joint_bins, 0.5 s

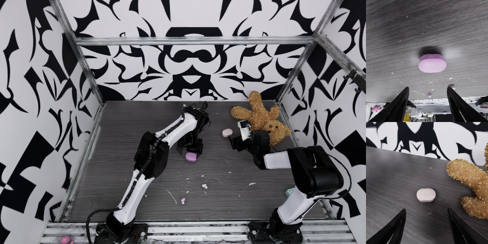R joints 7 101 35 38 -13 -7, 430 -218 76, 82 32 -47, 36 -93 0, 76. L joints -39 137 124 -87 5 -25, 320 30 73, -21 4 -98, -21 -98 0, 73. Camera -115 73 879, 62 -1 -78, -1 -100 1

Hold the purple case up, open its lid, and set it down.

129 127 128 128 128 128 204 129 151 158 123 129 127 201
